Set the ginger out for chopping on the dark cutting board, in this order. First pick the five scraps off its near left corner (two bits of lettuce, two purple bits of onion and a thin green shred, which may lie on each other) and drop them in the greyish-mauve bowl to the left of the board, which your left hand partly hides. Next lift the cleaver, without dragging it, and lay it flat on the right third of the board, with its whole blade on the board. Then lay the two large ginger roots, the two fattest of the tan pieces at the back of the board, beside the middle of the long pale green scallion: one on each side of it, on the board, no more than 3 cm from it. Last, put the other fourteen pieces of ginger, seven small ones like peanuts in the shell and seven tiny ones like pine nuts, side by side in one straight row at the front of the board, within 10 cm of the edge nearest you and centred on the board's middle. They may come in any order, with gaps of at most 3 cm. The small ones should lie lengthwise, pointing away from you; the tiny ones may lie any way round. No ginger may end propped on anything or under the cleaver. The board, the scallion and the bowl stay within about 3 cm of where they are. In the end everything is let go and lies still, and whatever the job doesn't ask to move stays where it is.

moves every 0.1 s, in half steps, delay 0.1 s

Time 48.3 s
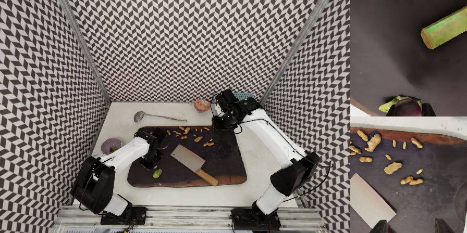C551 R556661361487593534598508517050 L472698328500600502556498583024

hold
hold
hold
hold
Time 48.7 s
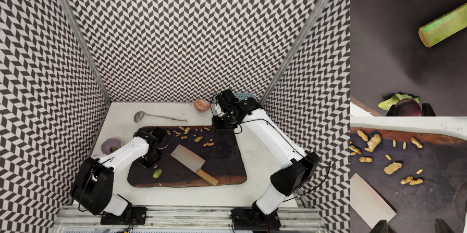C551 R556661361487593534598508517050 L472697328501600503556497583024

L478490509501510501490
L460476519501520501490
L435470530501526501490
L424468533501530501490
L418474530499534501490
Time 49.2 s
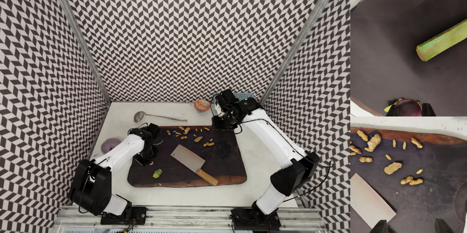C551 R556661361487593534598508517050 L466694332501600504560496580024

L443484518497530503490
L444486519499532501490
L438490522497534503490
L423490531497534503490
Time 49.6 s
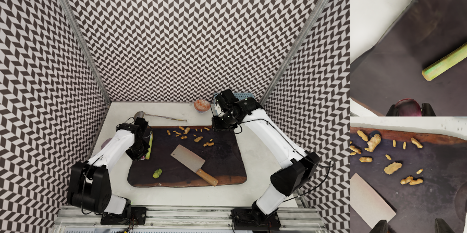C551 R556661361487593534598508517050 L455690337502600505568495573024

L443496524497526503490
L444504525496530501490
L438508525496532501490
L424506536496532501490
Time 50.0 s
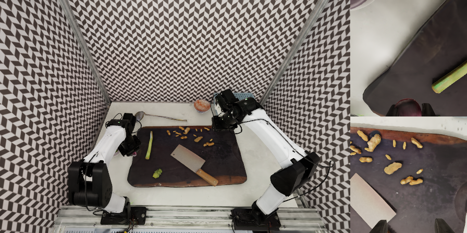C551 R556661361487593534598508517050 L445688341502600505576495565024

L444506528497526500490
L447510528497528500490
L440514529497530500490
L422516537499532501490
